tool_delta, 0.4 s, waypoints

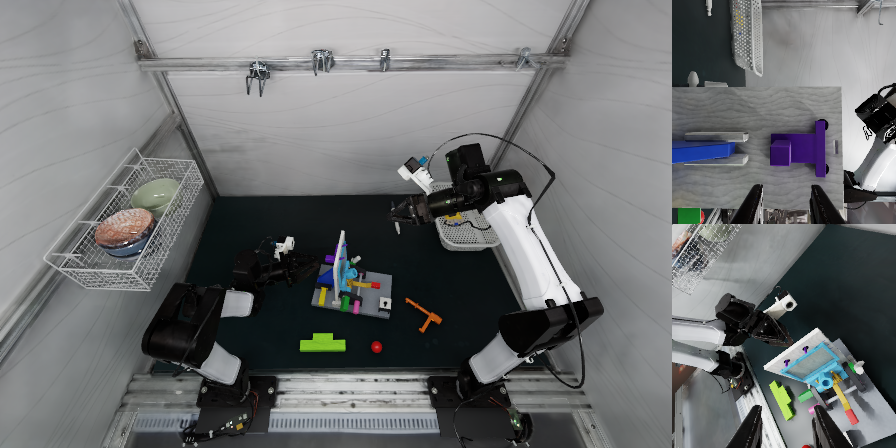R 136 490 440, -85 51 14, 46 57 68, 31. L -70 673 423, 96 0 29, 0 -100 -1, 32. Camera 862, -1 76 65, 100 1 0

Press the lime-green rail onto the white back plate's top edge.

R500500500500500500501 L499499497501501499500
